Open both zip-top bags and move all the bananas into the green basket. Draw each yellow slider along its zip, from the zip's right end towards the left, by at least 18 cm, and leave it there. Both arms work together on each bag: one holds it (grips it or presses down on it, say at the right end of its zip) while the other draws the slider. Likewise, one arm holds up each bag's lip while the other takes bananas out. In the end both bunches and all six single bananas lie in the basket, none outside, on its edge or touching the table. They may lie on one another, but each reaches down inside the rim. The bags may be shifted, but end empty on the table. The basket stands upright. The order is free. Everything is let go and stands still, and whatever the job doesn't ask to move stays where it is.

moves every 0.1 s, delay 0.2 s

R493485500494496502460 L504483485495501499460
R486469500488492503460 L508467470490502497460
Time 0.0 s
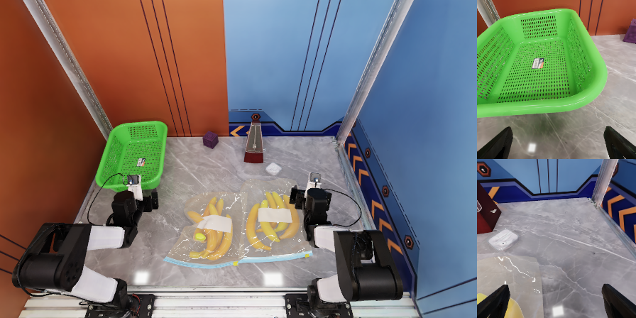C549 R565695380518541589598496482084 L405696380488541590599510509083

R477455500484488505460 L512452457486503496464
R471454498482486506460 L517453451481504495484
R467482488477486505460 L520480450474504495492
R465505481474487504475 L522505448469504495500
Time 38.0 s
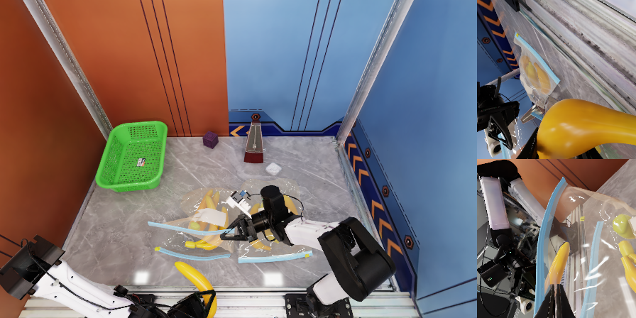C549 R485675323407511466487578561003 L479695288558554561438578490034

hold
hold
hold
L503487505498498502490
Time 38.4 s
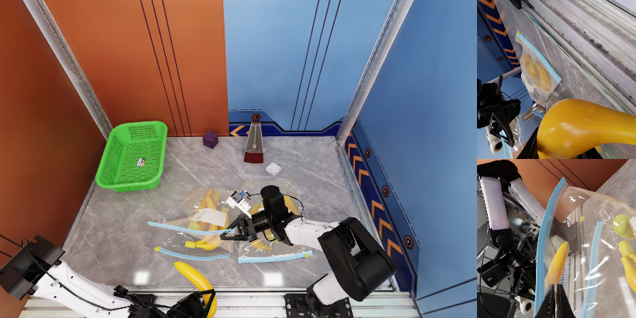C549 R485675323407511466487578561003 L479694289558554561438578490034

L506473510496495504490
L509462513494493505490
L504473512495495506490
L496480515494495509490
L491482518494495511490
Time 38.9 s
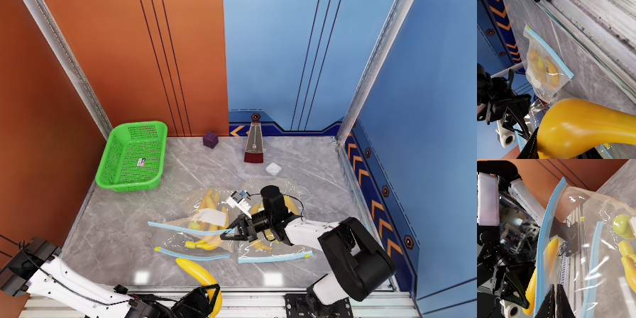C549 R485675323407511466487578561003 L484682291555555563441579483034

L492473522492493510490
L494480515493495508490
L491483516492495509490
L488485519491494511490
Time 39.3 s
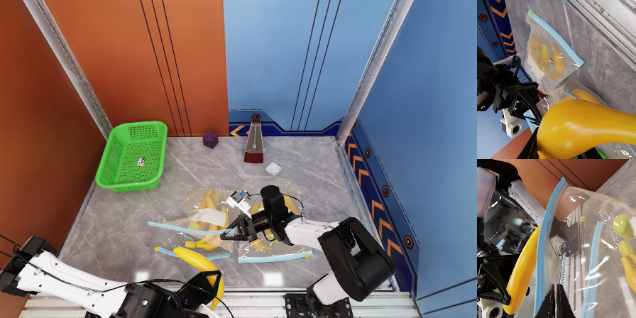C549 R485675323407511466487578561003 L484672297547560564439575474034

L489478525490492510490
L491485517492495508490
L490490518490495509490
L489493522489494510490
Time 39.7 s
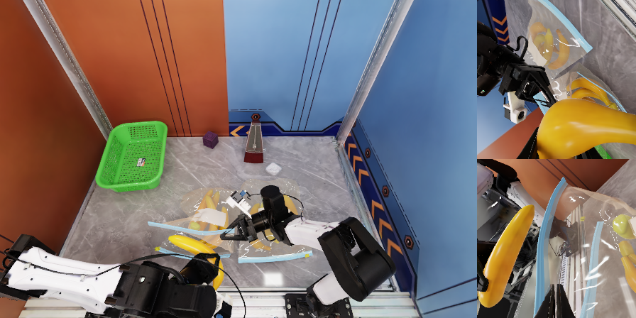C549 R485675323407511466487578561003 L483662305539566564441571463034

L491486529487492509490
L492486532486491506490
L491491532484492506490
L492498530484493506490
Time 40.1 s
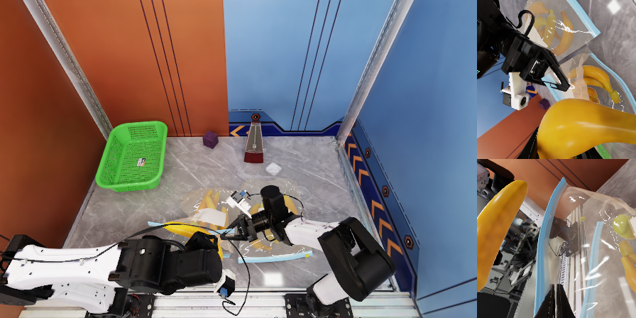C549 R485675323407511466487578561003 L481655315529573562443565449034

L492502529484493505490
L492504530484493503490
L491504531484493501490
L489505532485493499490
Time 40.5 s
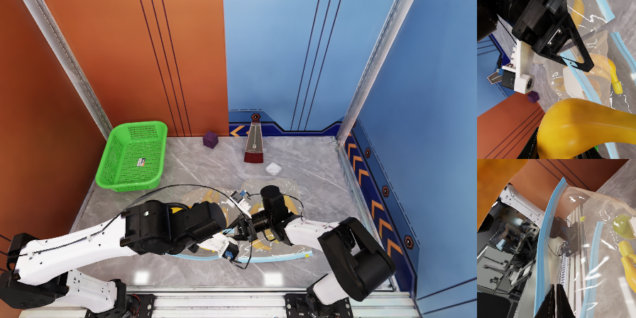C549 R485675323407511466487578561003 L479651328519581556451557434033

L489506532485493498490
L489508532485493498490
L494507521488497498490
L492509520488498497490
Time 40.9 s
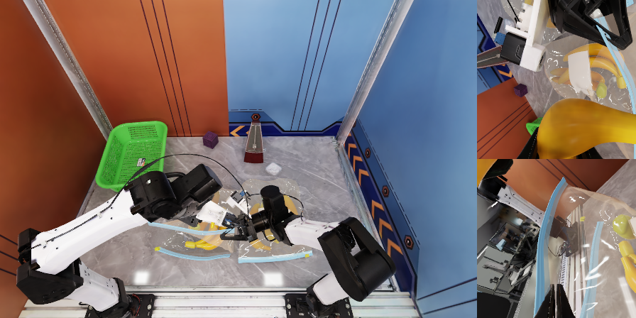C549 R485675323407511466487578561003 L473651344513586549464550421033

L489510522488497496490
L485509531488494495490
L491509523490496496490
L491510520490498495490
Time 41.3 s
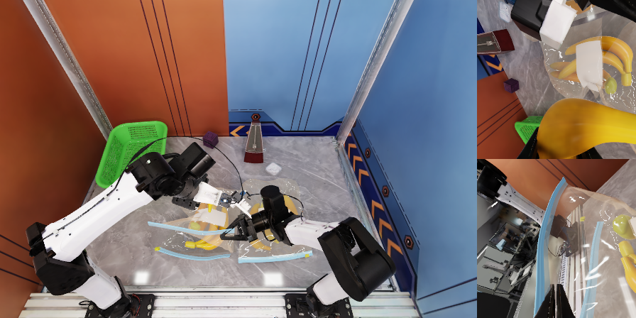C549 R485675323407511466487578561003 L468652354511590543473544414033

L488510522489498494490
L483510529489495493490
L487509523491497494490
L488511519491498493490
